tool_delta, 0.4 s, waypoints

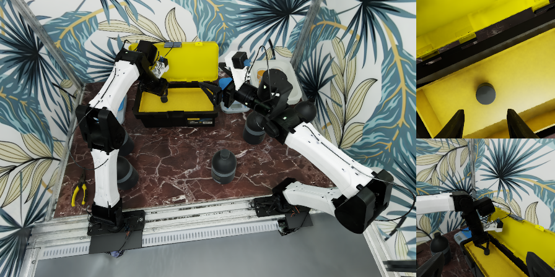R 6 450 478, -81 -5 59, 59 -2 81, 89. L -216 687 637, 15 94 30, 92 -2 -39, 47. Camera 852, -2 86 51, 100 2 0

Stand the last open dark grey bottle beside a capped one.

R486530456495495502501 L508501502502503502499
